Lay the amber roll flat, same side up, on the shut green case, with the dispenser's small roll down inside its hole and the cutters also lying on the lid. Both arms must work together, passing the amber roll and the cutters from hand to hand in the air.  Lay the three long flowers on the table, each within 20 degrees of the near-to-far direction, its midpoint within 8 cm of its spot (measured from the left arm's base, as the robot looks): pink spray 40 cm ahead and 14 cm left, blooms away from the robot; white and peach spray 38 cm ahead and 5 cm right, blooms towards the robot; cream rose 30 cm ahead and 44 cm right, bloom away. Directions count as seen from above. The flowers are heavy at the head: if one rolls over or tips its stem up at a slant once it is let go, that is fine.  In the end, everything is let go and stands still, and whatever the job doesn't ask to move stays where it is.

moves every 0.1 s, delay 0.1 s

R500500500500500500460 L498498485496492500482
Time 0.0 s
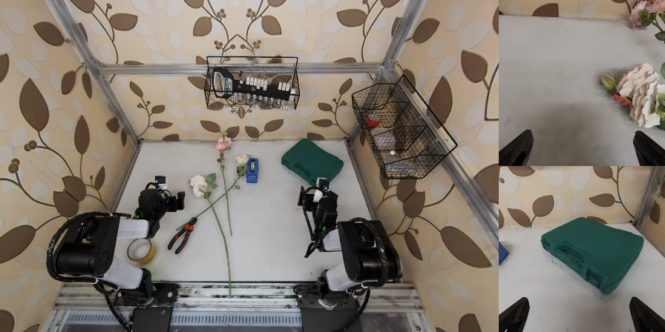C551 R561696379504525597600504495093 L416708381507553584600495495094

R500500500500500500460 L496497471492485501482
R500500500500500500463 L492494451486475500467
R500500500500500500483 L487496438481467499476
R500500500500500500492 L479504426475460498474
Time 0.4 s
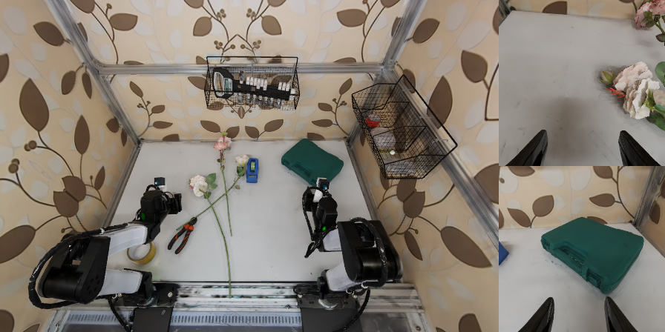C551 R561696379504525597600504495041 L418704374498556583600494506060

L474509420472456498486
L471508417471454497490
L469506413472452496500
L469504418475456496500
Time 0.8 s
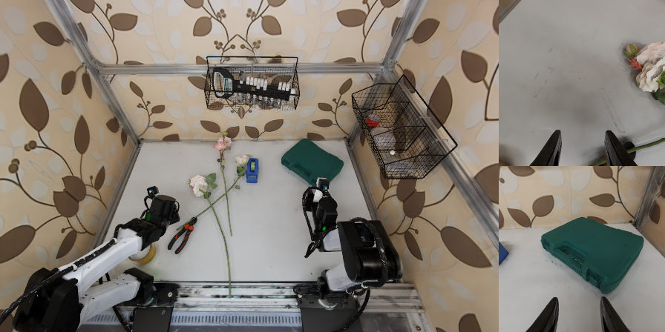C551 R561696379504525597600504495037 L417702356478574564591492540039

L470502424479460497500
L475500445486471500500
L481498464491481502500
L487497480496490503500
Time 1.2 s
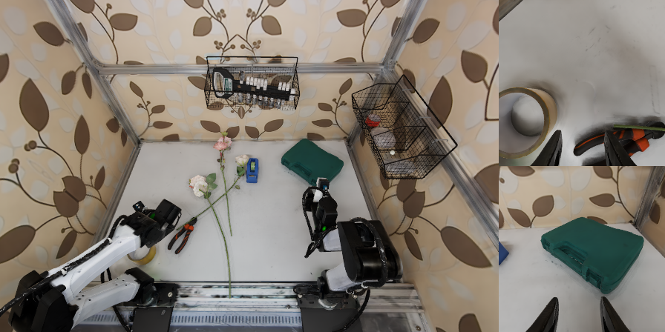C551 R561696379504525597600504495037 L412703338466585539573498569038

L491496489498494502500
L493495492499497502500
L494495494499498503500
L496495496
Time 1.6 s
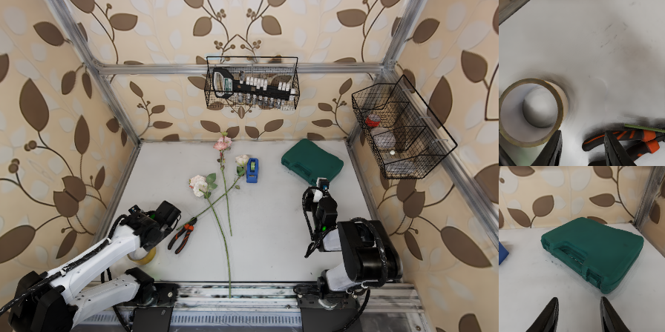C551 R561696379504525597600504495037 L410703335463586535568499573038

L497497498
L497498499
L498500500
hold
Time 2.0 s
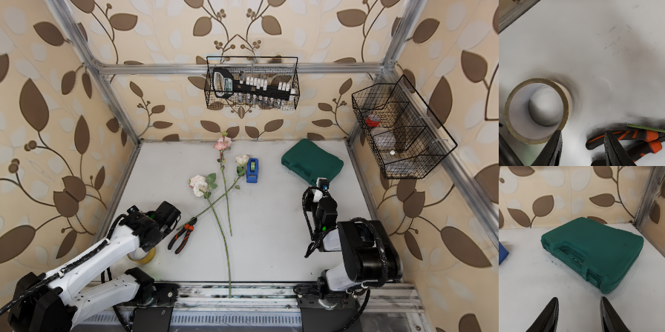C551 R561696379504525597600504495037 L409702334461586534568501574038

hold
hold
hold
L491513494
L481525487
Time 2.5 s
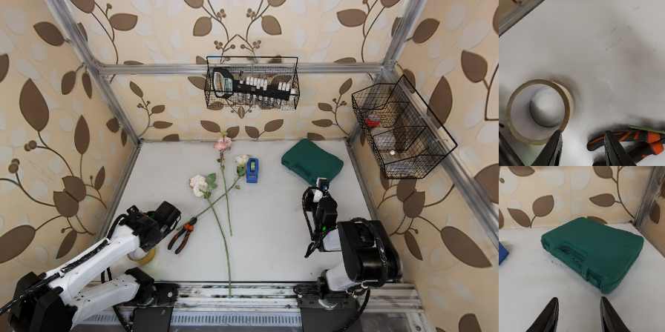C551 R561696379504525597600504495037 L409702334461585534568501574038

L476536492
L478539502
L489531513500504498500
L497525516501505497500
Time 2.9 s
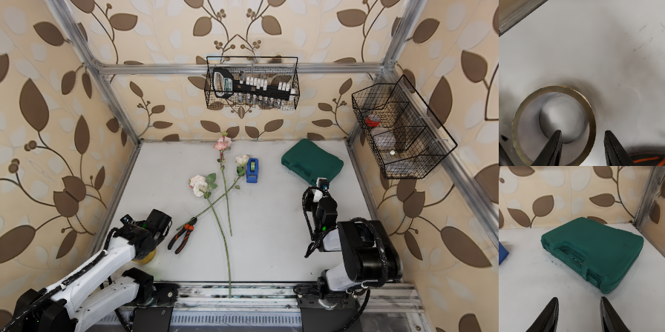C551 R561696379504525597600504495037 L400711331458585532564503576038

L502515514502506497500
L504509510502505497500
L504505506502504497500
L503506502500502497500
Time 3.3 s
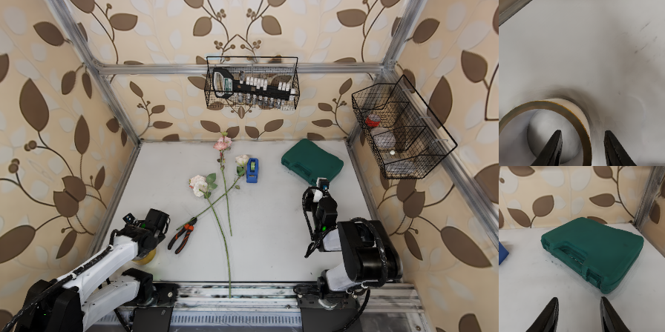C551 R561696379504525597600504495037 L400715334459585534567503574038

L502506499499502497500
L502507498499501497500
L502506497
L502503499
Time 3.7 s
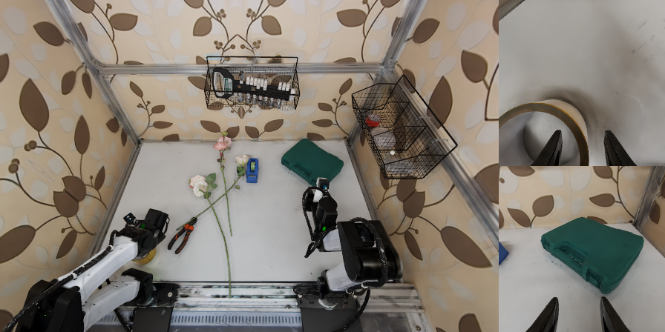C551 R561696379504525597600504495037 L400716334460585534568502574038

hold
hold
hold
hold
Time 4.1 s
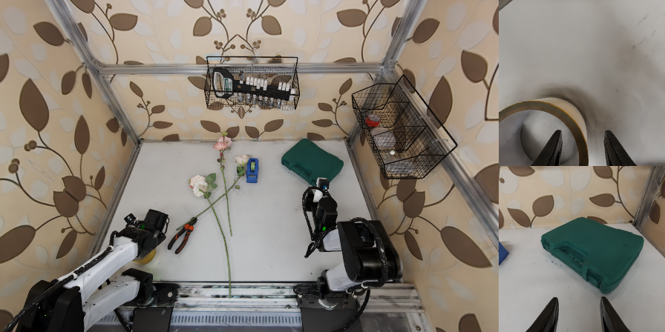C551 R561696379504525597600504495037 L400717334462586534568501573038

hold
hold
R493496497497494500500 L500500499500500501462
R485492495494487500500 L500500499500500501462
R472484490489477500500 L500500499500500501483
